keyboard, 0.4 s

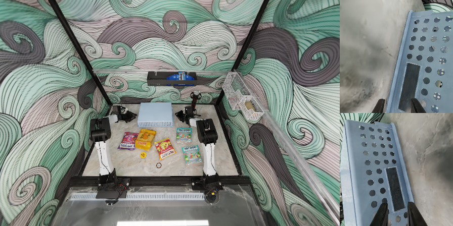R 76 839 679, -55 53 65, 55 81 -19, 22. L -322 858 672, 62 56 54, 53 -81 24, 26. Camera 894, 1 77 64, 100 -1 0

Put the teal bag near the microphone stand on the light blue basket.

R> d1 f3 x1 L> f2
